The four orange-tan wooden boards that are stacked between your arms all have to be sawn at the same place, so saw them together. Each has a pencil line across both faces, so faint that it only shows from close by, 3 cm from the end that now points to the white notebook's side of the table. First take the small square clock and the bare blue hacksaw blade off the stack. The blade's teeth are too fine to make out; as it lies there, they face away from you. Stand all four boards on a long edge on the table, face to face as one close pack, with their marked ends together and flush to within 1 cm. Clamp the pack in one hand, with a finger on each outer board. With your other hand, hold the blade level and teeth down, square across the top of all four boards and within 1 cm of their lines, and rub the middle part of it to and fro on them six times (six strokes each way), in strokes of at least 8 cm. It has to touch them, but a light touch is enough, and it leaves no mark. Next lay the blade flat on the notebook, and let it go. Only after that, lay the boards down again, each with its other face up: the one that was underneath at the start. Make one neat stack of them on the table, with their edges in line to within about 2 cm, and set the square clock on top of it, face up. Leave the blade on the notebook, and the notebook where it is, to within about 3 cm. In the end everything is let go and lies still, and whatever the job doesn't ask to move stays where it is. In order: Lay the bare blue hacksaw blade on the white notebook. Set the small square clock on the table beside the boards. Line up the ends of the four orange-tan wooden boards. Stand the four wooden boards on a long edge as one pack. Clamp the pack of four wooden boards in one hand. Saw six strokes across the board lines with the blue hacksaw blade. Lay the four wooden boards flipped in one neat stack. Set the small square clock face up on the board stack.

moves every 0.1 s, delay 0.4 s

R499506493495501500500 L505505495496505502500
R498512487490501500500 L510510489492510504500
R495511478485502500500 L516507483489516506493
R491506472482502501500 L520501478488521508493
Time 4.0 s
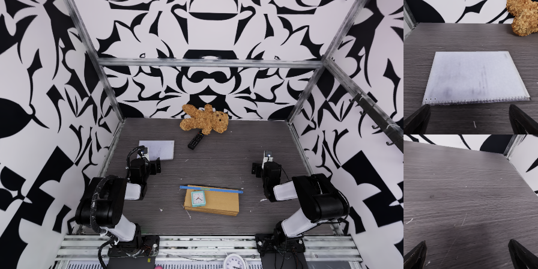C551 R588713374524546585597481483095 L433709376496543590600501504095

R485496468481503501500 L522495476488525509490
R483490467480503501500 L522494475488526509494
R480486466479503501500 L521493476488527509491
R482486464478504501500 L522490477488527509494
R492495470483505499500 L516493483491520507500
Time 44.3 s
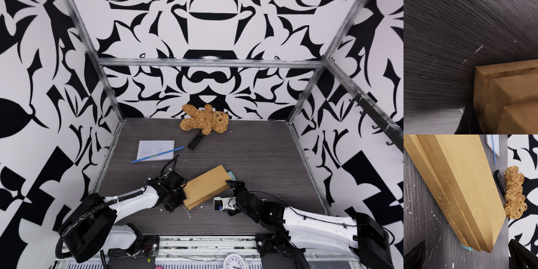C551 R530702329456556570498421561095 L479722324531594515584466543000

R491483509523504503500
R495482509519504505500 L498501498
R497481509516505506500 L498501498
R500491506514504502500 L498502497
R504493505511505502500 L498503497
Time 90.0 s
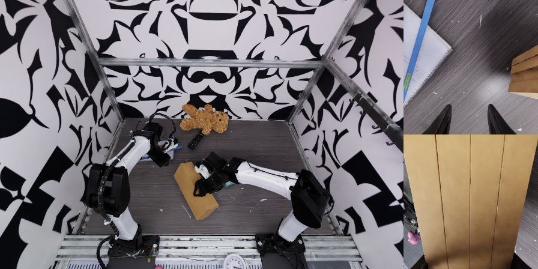C551 R500701326450586492575548545065 L454699365517597518574499432045

R474433505509494526490
R468433505506497530490 L498498490500494501500
R466440503503498534490 L500497481499489501500
R466450502500499536490 L502496473499485501500
R474465499498498535490 L507493472499484501500
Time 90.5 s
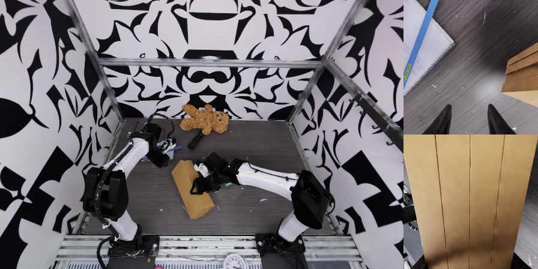C551 R496699327443582493574554540065 L454699364516597519577500436045

R477467502500497537490 L512498467496484500500
R478464507502497539490 L515499465495484499500
R478459510505497541490 L518499462494484497500
R477453512508497543490 L518500459494485497500
R478452510510496545490 L514501461493483498500
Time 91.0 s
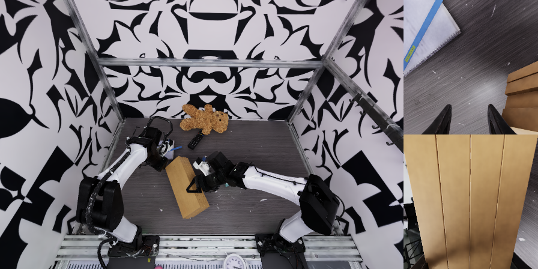C551 R491691324425565490559573534065 L452697358508597523586505450045

R480455503510495545490 L510503463493482499500
R484458498509494545490 L509503466494482500500
R488468494507494542490 L513502468496482499500
R492477492505495540490 L516502470497483499500
R494489491503496532490 L520504473497485498488
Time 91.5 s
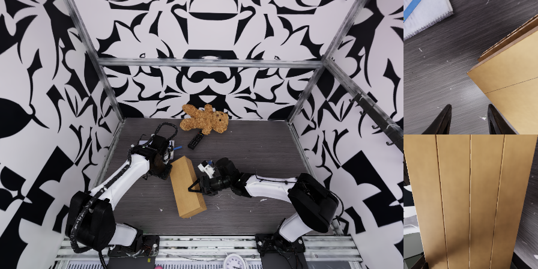C551 R491695327410544492541588522065 L457696346504597523594504467045

R496499491502497525490 L524506477498487497488
R497498492503498520490 L522506483498489496493
R499500493503499514490 L520507485499490497483
R498493495505499510490 L517508487499491498483
R497490497507499509490 L517508487499494500491
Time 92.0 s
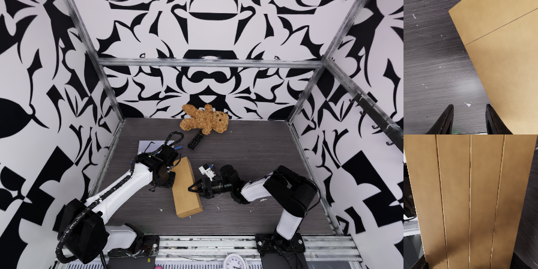C551 R489700327403524492523596513065 L461696335498598521599505485037

R497488497509499509490 L511507491499495501500
R498494497507499507490 L507507494499496502491
R498497496506499505490 L505508495499497503491
R499498496506499505490 L504508495499498503500
R499500496505499504490 L503508495499499503500
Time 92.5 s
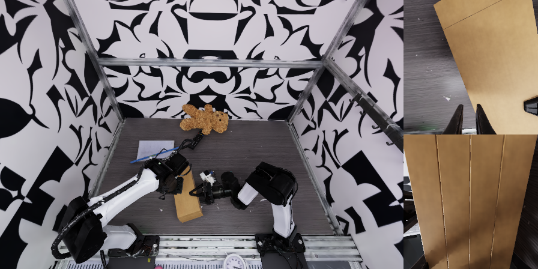C551 R490709325403521490521598503065 L470698329501598520600500493018

R500503496504499503490 L502508495499499503500
R500504495504499502490 L501508496499500504500
R501506495503499502490 L502508495498501504500
R501508494 L502508494498502504500
R501508494 L501507495499502504500
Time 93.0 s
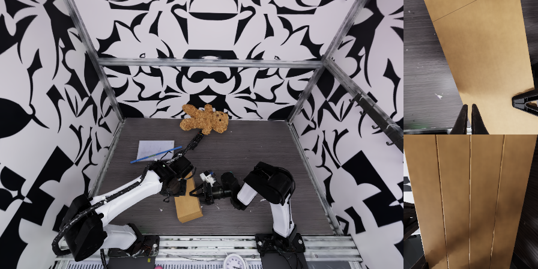C551 R490710325403521490521598503065 L473699327501598519600499496007

R501507495 L499506497499501504500
R501506495 L497505498499500504500
R501506494 L496505499499500504500
R501506495 L497505499499501504500
R501506494 L496505499499501504500
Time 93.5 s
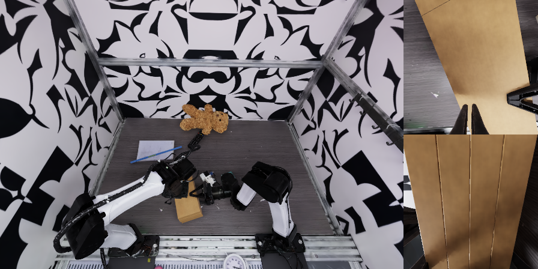C551 R490711325403520490520598504065 L475700325501598519600500495007

R501505495 L497504499499501503500
R501504495 L497502498
R501502497 L498501498
R501502499 L498501498
L498501498
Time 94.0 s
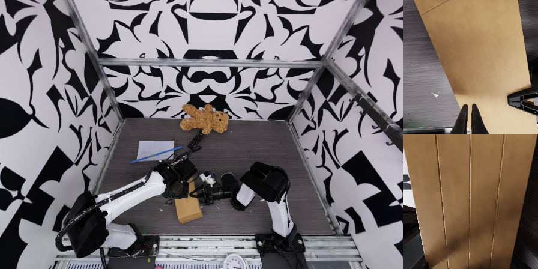C551 R490711325402519490519598505065 L475700325500598518600501495007

L498501498
L499501499
hold
hold
hold
